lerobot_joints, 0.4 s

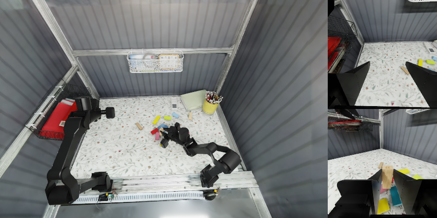R joints 34 87 21 53 -17 -4, 296 -48 138, 61 76 -21, 78 -63 0, 21. L joints 0 70 76 -44 0 1, 355 307 308, 79 1 -61, 0 -100 -2, 86. Camera -129 -53 892, 63 -1 -78, -4 -100 -2
{"right_j1.pos": 33.6, "right_j2.pos": 87.1, "right_j3.pos": 21.2, "right_j4.pos": 53.1, "right_j5.pos": -17.5, "right_j6.pos": -3.8, "right_grip.pos": 24, "left_j1.pos": 0.4, "left_j2.pos": 69.5, "left_j3.pos": 75.6, "left_j4.pos": -43.8, "left_j5.pos": -0.5, "left_j6.pos": 1.1, "left_grip.pos": 100}

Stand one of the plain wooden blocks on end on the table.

{"right_j1.pos": 54.0, "right_j2.pos": 104.8, "right_j3.pos": 20.8, "right_j4.pos": 71.3, "right_j5.pos": -16.9, "right_j6.pos": -4.1, "right_grip.pos": 18, "left_j1.pos": 0.4, "left_j2.pos": 69.5, "left_j3.pos": 75.6, "left_j4.pos": -43.8, "left_j5.pos": -0.5, "left_j6.pos": 1.1, "left_grip.pos": 100}
